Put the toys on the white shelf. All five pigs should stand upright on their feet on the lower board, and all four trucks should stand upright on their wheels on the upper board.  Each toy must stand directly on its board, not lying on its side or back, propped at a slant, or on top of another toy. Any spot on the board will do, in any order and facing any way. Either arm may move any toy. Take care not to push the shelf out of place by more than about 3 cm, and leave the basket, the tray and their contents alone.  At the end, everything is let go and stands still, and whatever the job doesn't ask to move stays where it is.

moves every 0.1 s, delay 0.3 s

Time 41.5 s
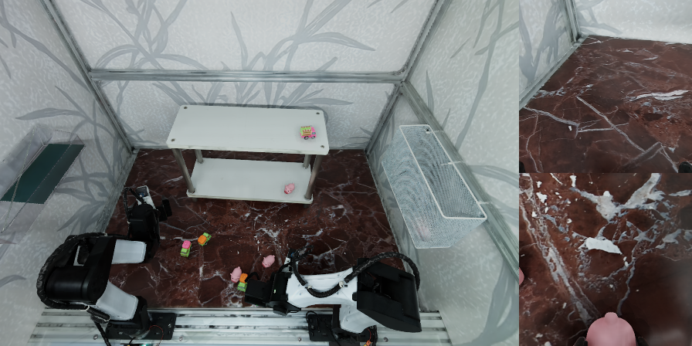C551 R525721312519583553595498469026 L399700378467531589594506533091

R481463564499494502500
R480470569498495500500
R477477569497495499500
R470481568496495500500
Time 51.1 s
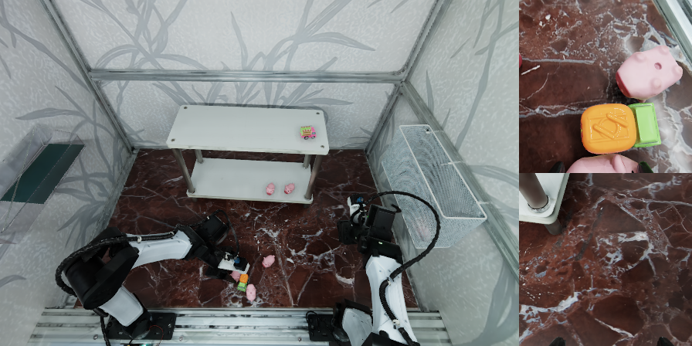C551 R574692348495572569600500507053 L483720315559576474466495406042

L465466567500435501500
L462465564499433502500
L463460563501432501500
L464453566505430499500
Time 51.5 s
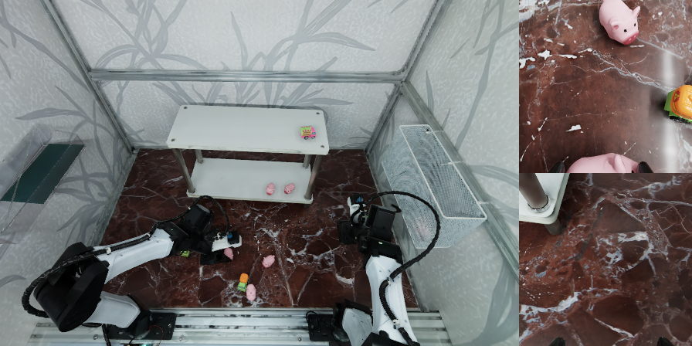C551 R574692348495572569600500507053 L475710332562578506514497401042

L469452570509430497500
L471456571511430495500
L479478571509437496500
L484497571507442498500
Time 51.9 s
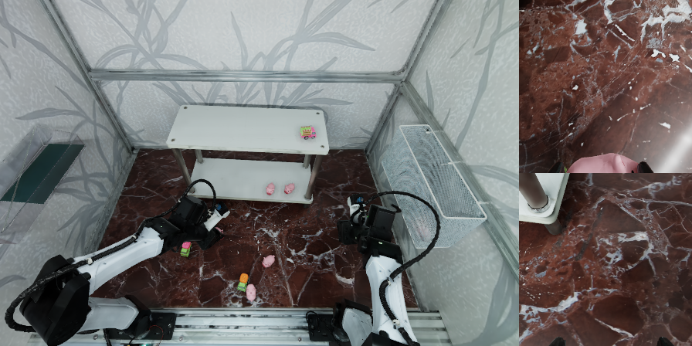C551 R574692348495572569600500507053 L465701349543580541570498429042

L490505570505460500500
L496501568504476500500
L497488566506490498500
L495480565507497497500
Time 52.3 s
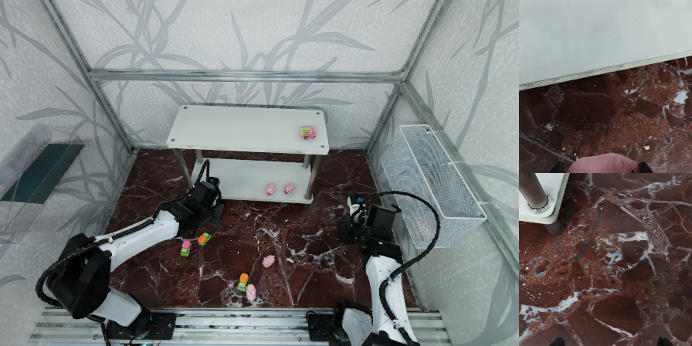C551 R574692348495572569600500507053 L461698367516579559596500474042

L494485553508500498500
L497491543507502498500
L499500526505501499500
L500502518504500500500
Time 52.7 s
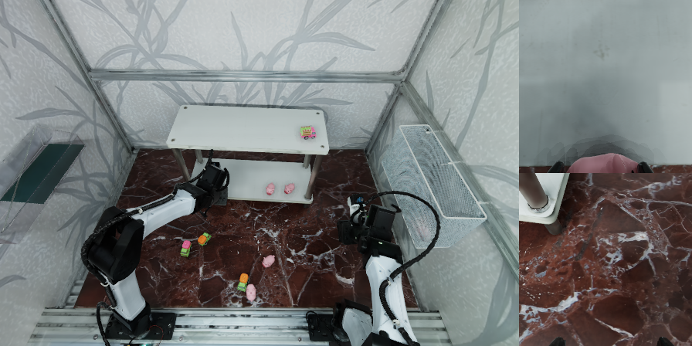C551 R574692348495572569600500507053 L461702387504579561600501492042

L500498512504500500500
L499497510
L499497508
L498497507
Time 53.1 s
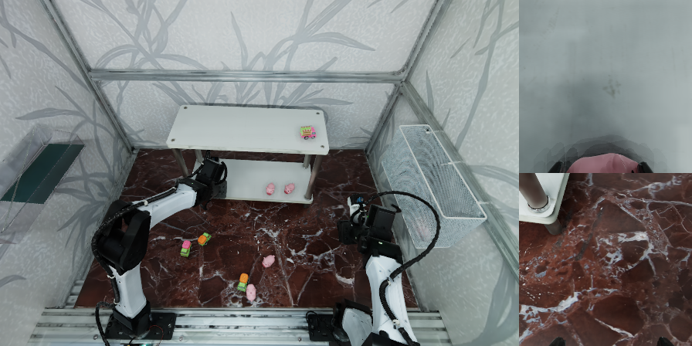C551 R574692348495572569600500507053 L460704395505577563600500493042

L498497507
L498497507
L498497506
L499498504
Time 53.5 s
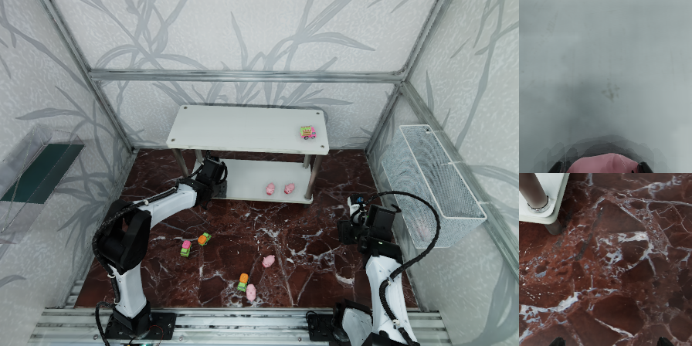C551 R574692348495572569600500507053 L460704396505577564600499492042

L499498503
L500498502
L500498501
L500498501
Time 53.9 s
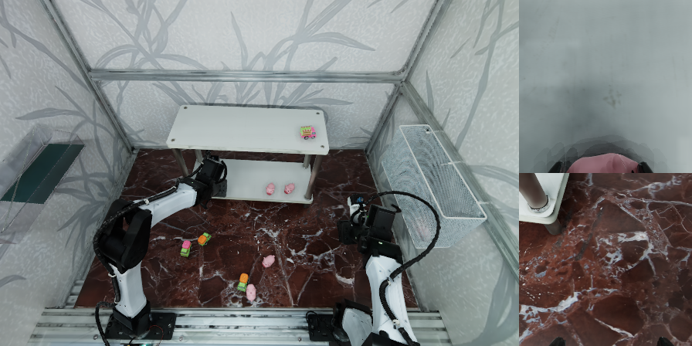C551 R574692348495572569600500507053 L460704397505576564600500492042

L500498501
L500498501
L500498501
hold
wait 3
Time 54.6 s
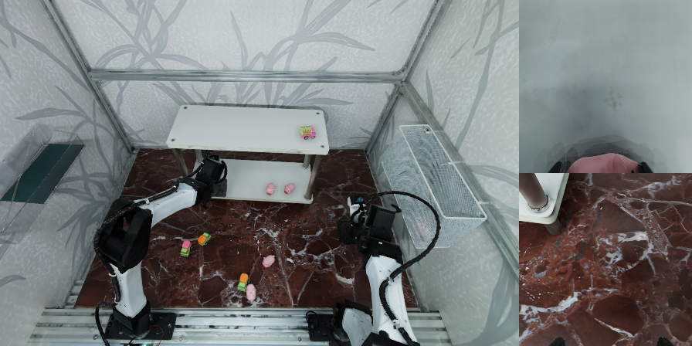C551 R574692348495572569600500507053 L459704397505576565600500492042

hold
hold
L500499500500500500528
L500499500500500500528
L500499499500500500517
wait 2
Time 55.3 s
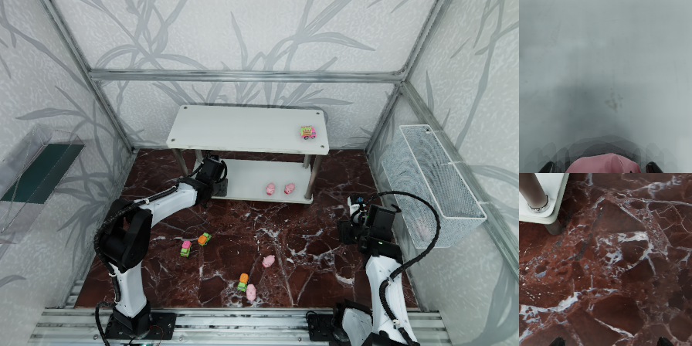C551 R574692348495572569600500507053 L459704397505576565600500492061

hold
L499498492499499500500
L497496486
L502487472500504500500
L506476460502508499500
L522465445507524497500
L536459438512537495500
